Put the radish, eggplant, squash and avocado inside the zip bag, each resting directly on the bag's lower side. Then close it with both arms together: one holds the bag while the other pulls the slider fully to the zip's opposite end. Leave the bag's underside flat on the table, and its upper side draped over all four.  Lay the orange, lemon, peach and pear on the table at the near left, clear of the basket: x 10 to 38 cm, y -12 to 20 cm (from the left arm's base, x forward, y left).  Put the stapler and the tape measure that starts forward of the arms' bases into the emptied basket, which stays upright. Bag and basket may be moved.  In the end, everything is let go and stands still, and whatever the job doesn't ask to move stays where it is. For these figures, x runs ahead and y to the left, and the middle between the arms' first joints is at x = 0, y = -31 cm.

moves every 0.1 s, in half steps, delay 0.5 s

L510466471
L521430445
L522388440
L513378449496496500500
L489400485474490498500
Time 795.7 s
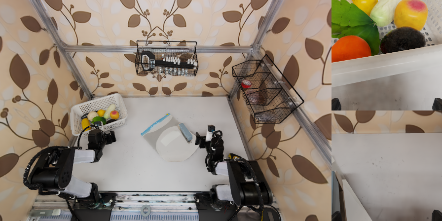C552 R559702368493532594600505506094 L405713372486557581598495520094

L475406516458484497500
L464420536447480493500
L458436539439478492500
L454452537435476490500
L456458537435478488500
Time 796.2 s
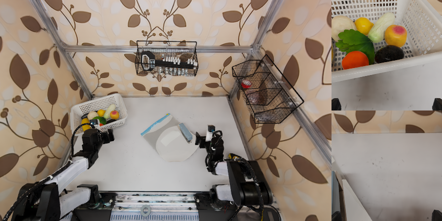C552 R559702368493532594600505506094 L409693366488551585598493518094

L456460539437478486500
L456462537437478486500
L470484508451484489500
L488508471463492492500
L501524444472496496500
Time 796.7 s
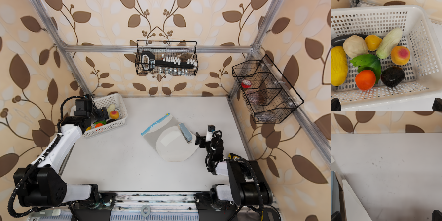C552 R559702368493532594600505506094 L403671382483571568595494530094

L500510460482498497500
L499500476492498499500
L497496484
L498492492
L496490496
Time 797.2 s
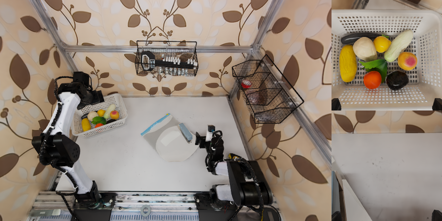C552 R559702368493532594600505506094 L397665391482587545591498540094

L498490498
L498488500
L500490500
L500490500
L500492500
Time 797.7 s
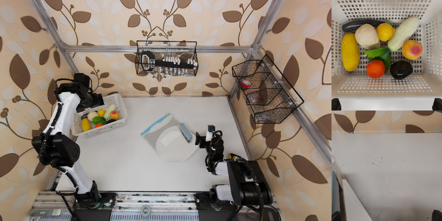C552 R559702368493532594600504506094 L397666388482590540591500541094

L500494500
L500494500
hold
hold
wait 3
R482496499488490495495 L490530501491508491495
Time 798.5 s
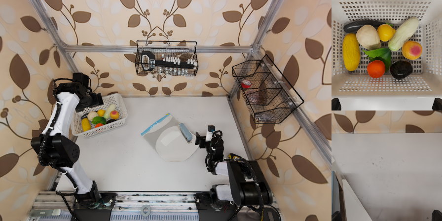C552 R559702368493532594600504506094 L397665388482589541591499541094

R464492500475478492495 L480558499483514483495
R450480501469470488492 L472584498474522476492
R440480502463464486492 L474610498466528472492
R437502490453462483492 L484624495462534468492
R439518480447460481492 L490620493462536466495
R456520477459470487492 L501580492474530474500
R460518476463474488492 L503570492478528475500
R462520476463476490492 L505566488478528475500
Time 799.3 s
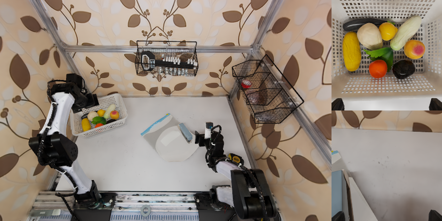C552 R555698370487539591599502514085 L391669388489592539592494540085

R461508484467474490492 L499570490476526475500
R471498490478480493493 L501564486477520479500
R475500488482482495500 L507558482479518481500
R477504485482484495500 L511550481481516481500
R475498490482484495500 L509548485481516483500
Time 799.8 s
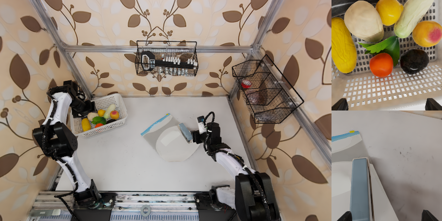C552 R546699369475562574594498533069 L386685388509597524595485528079

R476492494486486497500 L505550484481514483500
R480492493488488499500 L507550482481512483500
R481496491488488499500 L509546479481512483500
R482496493488488499500 L509544483483512485500
R480492495490488499500 L509544483483512485500
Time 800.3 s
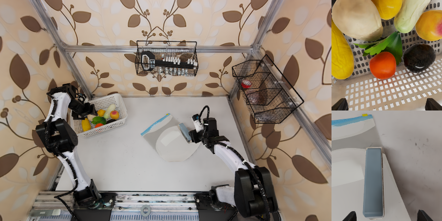C552 R542699368471570565591499541063 L384691388517597517595480522079

R482492495492490499500 L513540481483510485500
R486492495494492500500 L513534481485508487500
R490494495496494500500 L515530481485506489500
R492494497 L515528483487504489500
R492494499 L515528483487504489500
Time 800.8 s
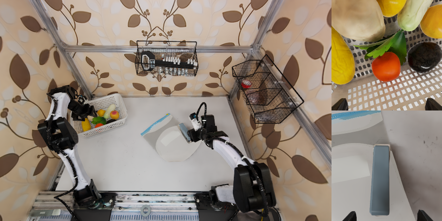C552 R540698368470575559589500546063 L382695388521597512595477519079

R492492499 L515528485487504489500
R492492500 L511526485487504491500
R494494500 L507518490492502495500
L504504494
L502496498
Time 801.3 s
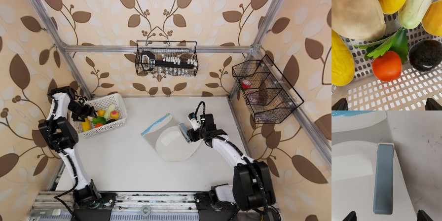C552 R539698367469577556588500548063 L382696388523597510595476518079

L500496500
L500496500
L500496500
hold
hold
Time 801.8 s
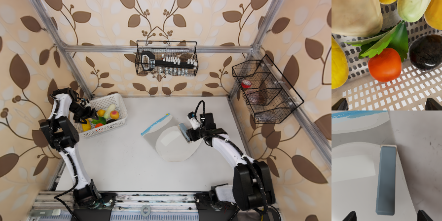C552 R538697367468577555587500550063 L383700386527596505595473517079

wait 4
R493528510500502500500 L506522500
R487556521500504500500 L512550499
R487556523 L514550499
R493562522502508500500 L513548509
R496554526506510502500 L511538517508500503500
R494552528508510501500 L513538517508500503500
R496548528506510502500 L515534515506500504500
R496534528506510500500 L513528515506498504500
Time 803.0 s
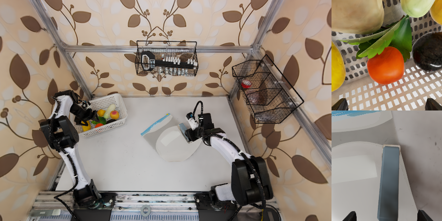C552 R536701369467578553586501551063 L384705384528596502594472518079

R498524526506508500500 L511522513506498504500
R499518522506508500500 L509518511506498502500
R501512520506506502500 L507514510
R501510520506506502500 L509512509
R499510520506506500500 L510512507
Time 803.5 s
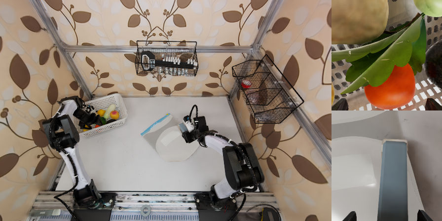C552 R533713372468579553587502550063 L386715384528596502594472518079

R499510520506506500500 L512514507
R501504518506506500500 L512510505
R501498518506506502500 L510510501
R501496518506506502500 L510510499
R503496516506506502500 L510510497
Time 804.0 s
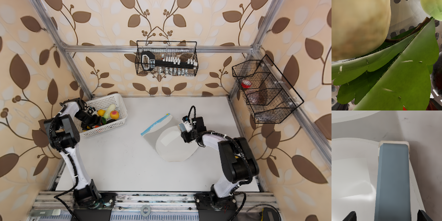C552 R532717375468578553587502549063 L387719385528596504594472517079

R503498514506506500500 L510508497
R503496512506506500500 L510508495
R505498510504506500500 L510506495
R505498510504506500495 L510506495496498500495
R507498510504506500495 L510506493496498500495
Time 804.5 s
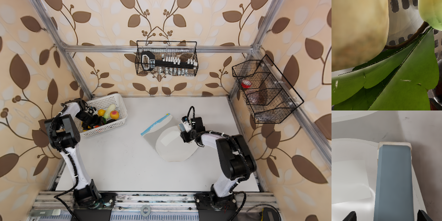C552 R531719376468578554587502549063 L387720386527596506595472516079

R504498508504504500492 L506504494496498500492
R504498504502504500492 L501504492496498500492
R504500502500502500492 L498502494496498500492
R502502498500502500492 L498502494496500500492
R502502498500500500492 L498500494498500500492
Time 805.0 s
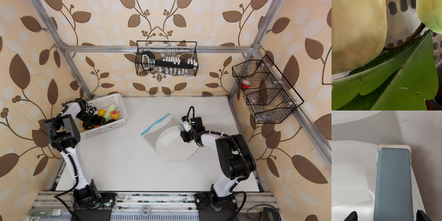C552 R531719377469578555588501548060 L388721387527596507595472517076

R502502498500500500492 L498500496498500500492
R502504496498500500492 L498502496498500500492
R502504496498500500492 L500500498498500500492
R502504496498500500492 L500500498498500500492
R500504496498500500492 L500500498498500500492
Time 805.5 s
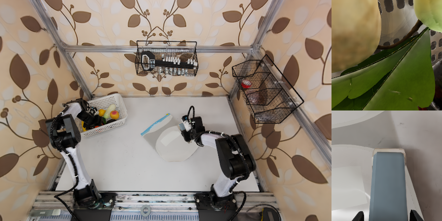C552 R532718378470577557588501547046 L389721386527596506594472517061

R500504496498498500492 L498500498500500502495
R500504496498498500492 L498500500500500502495
R500504496498500500495 L498500500500500502506
R498504494498498500495
R500504496498498500506
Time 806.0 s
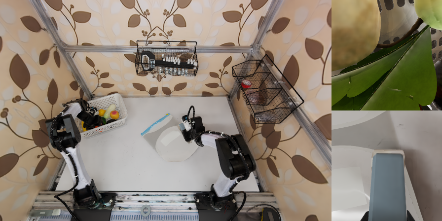C552 R532718378470576557588501547032 L389721386527596506594472517055

R500504496
R500504496
R498504494
R500504496
R498504496
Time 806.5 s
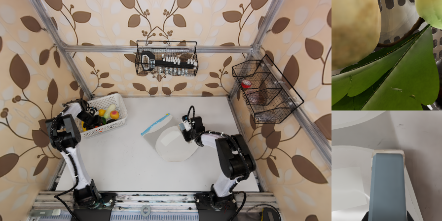C552 R532718378469576557588501547031 L389721386527596505595472518055

R498504496
R498504496
R500502496
R500504496
R500504496
R500502496
R500502496
R500480496 L500476502
R500456496 L500450502
R480430493 L501408510
R458404495 L501372518
R432408502506502502500 L501366512506498498500
R417416513514506503500 L504382496506492498500
R417430519518510503500 L507402478502490494500
R446438527518512503500 L507426486504492496500
R446440535520514505500 L501418490510488497500
R438444538520514505500 L497410484514484497500
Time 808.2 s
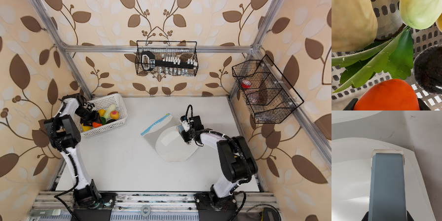C552 R528715373468581549587504550031 L387708388525597506595474519055

R422446537520514505500 L493398478518478499500
R432444534520512507500 L493412486518482499500
R430442536520512507500 L493418478516480499500
R430442536520514507500 L492430466512478495500
R416442537520514507500 L487430457510474495500
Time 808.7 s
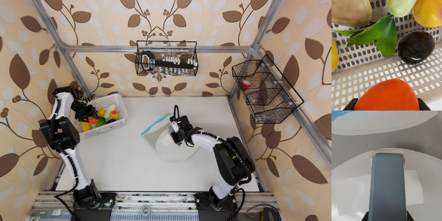C552 R513712369468582547585504552031 L388694384525597506593474525055

R430442534521512509500 L490442469510480495500
R430442532521512509500 L489458459508480496500
R428442533521514509500 L489478447502480494500
R414442533521514509500 L482486431500476492500
R428440533521512511500 L483482455504482496500
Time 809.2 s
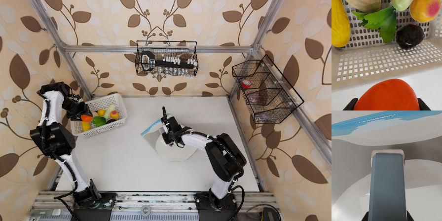C552 R500712368469583547585503553031 L386679377522597514590474536055

R426440531521512511500 L486504461506482498500
R426440531519514511500 L486528465506480498500
R412440532519514509500 L481550457504476496500
R428440531519514511500 L475532482510480499500
R427440525519512511500 L476538498514482503500
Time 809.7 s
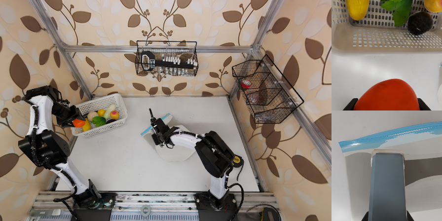C552 R485712366469583547584502554031 L383674363521597514582474551055

R427442525519514509500 L478550505514482505500
R414440527519514509500 L480568497512478505500
R428440529519512511500 L474550506512482505500
R427440523519512511500 L471550514516482507500
R427440523519514511500 L469554516517480509500
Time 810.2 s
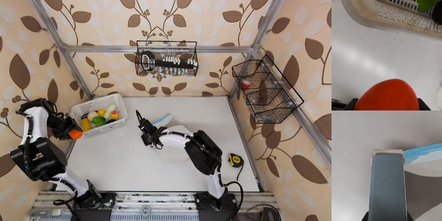C552 R470712364468583546584502554031 L381681350523597513572475564055

R411440526519514511500 L474570506514478507500
R427440523519512511500 L475550514514484507500
R427440519519512511500 L473550522517486509500
R427440519517512509500 L472554526517488509500
R411438522519512511500 L475568520514488507500
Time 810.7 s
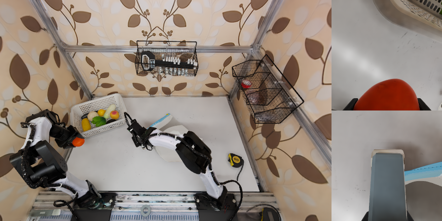C552 R458712363468583547584502554031 L381694345522597514564475572055

R413458517517512511500 L475570522514492507500
R429476512517512509500 L474566528514496507500
R451484515514512507500 L476556532512500507500
R473488524516514507500 L476540532512500505500
R486480531517514509500 L478526529510500505500
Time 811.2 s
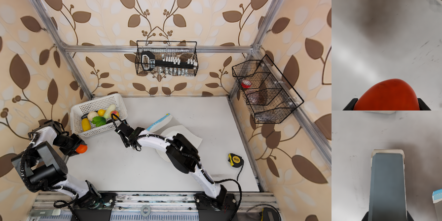C552 R443712362468582547584502554031 L380708341520597516556476579055

R488476531517512511500 L482518525510500503500
R488482533517512511500 L485518521508500503500
R490488531517512511500 L489518517506502502500
R492488529517512509500 L489514517
R494492526514510507500 L489512517
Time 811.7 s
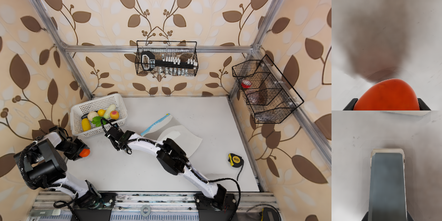C552 R432717360468582547584501554031 L379719342517597519554475580055

R495496522512510505500 L489512517
R497502522512510505500 L491514517
R497500520510510505500 L491514515
R499502520510510503500 L491512515
R501504518508508501500 L491510515
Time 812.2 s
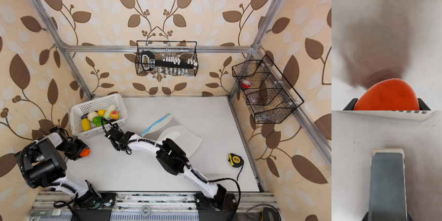C552 R431718361467580549584502554031 L379720342516597520554474580055

R501504518508508501500 L491508515
R503502518508508501500 L491508515
R503502516508508501500 L493506512504502500516
R503502514506508500500 L495502510506502500516
R503502512506508500500 L497498510504502500510
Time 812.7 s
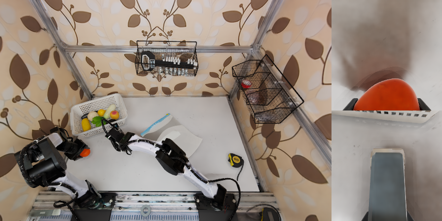C552 R430719362466579551585502553031 L378721343516597520554474580055

R505502512506508500500 L499496508
R505500510504506500500 L500496506
R502500508504506500500 L500496506
R502500506502504500524 L500496504
R502500506502502500524 L500496504
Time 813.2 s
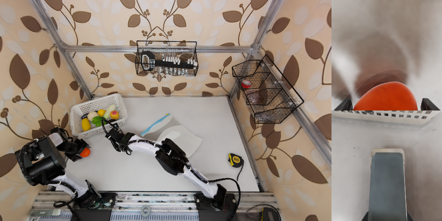C552 R430719362465578552585503553031 L377722343516597521554474580070

R500496504502500500515
R496480504
R496476504
R496476504
R496476502
